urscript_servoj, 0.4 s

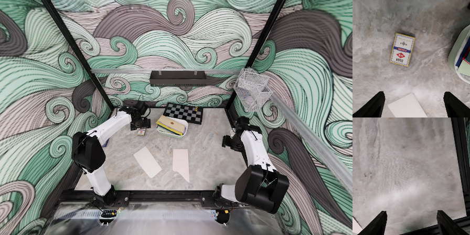R joints -19 82 67 -67 0 0, 255 -395 145, 14 -5 -99, -33 -94 0, 69. L joints -21 110 95 -60 -10 -30, 408 178 145, 32 7 -95, 17 -99 -1, 84. Camera -59 -63 801, 65 0 -76, 0 -100 0
servoj([-0.3390, 1.4376, 1.1671, -1.1624, 0.0061, 0.0064]) # right
rq_move(61) # right
servoj([-0.3589, 1.9121, 1.6584, -1.0432, -0.1771, -0.5162]) # left
rq_move(20) # left

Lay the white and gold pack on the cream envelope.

rq_move(59) # right
servoj([-0.1605, 2.2066, 1.8261, -0.9711, 0.0049, -0.0313]) # left
rq_move(19) # left
